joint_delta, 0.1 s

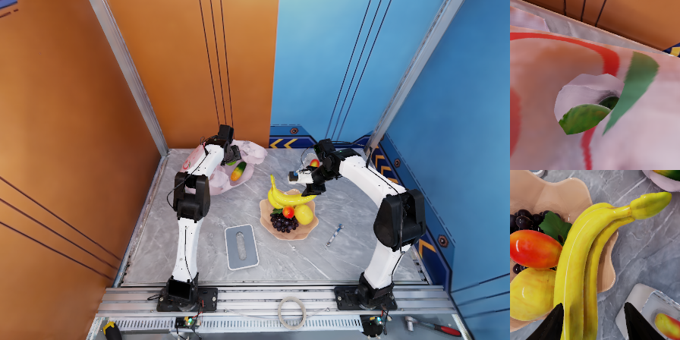R joints 17 107 91 -58 -20 -75, 376 -125 157, 17 42 -89, 98 6 21, 59. L joints -12 135 121 -43 -1 -27, 579 188 119, 54 -9 -84, 20 -95 23, 65. Camera -142 78 876, 65 -1 -76, -1 -100 0

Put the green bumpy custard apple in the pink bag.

R526500542397470367499 L516558545539505492494
